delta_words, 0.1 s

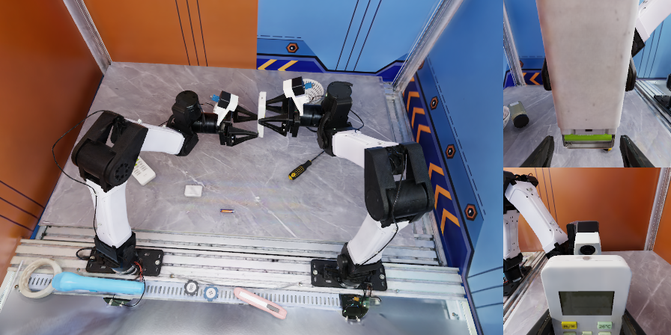R 42 590 508, -100 1 7, 7 2 100, 52. L 13 648 511, 100 -1 -7, -7 0 -100, 60. Camera 842, 1 86 50, 100 -1 0

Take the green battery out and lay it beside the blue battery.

R up 1 near 1 tipaway 0 close 41 L down 3 away 1 tipnear 1 open 1
